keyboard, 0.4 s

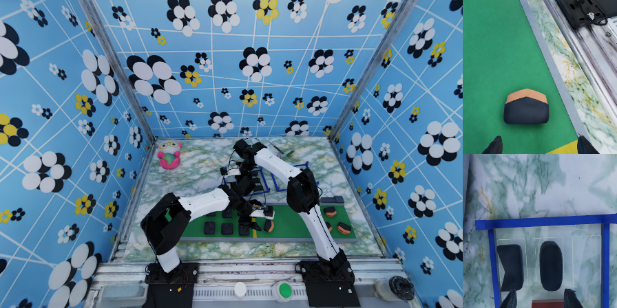R 25 822 500, -33 94 -4, -15 0 99, 39. L 114 797 282, 65 71 -27, -35 -4 -94, 63. Camera 893, -1 77 63, 100 1 0

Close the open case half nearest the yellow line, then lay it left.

R> a6 f6 w8 i1 q2 j1 x1 L> d13 f3 e1 x1
